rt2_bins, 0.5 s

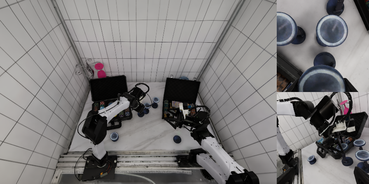R 218 -128 258, 36 93 -2, 87 -34 -35, 92. L 340 53 138, 28 -29 -91, -59 -80 8, 61. Camera -122 66 892, 64 -1 -77, -1 -100 0

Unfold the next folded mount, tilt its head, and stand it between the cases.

0 128 128 128 128 128 128 0 128 127 119 148 124 125 200
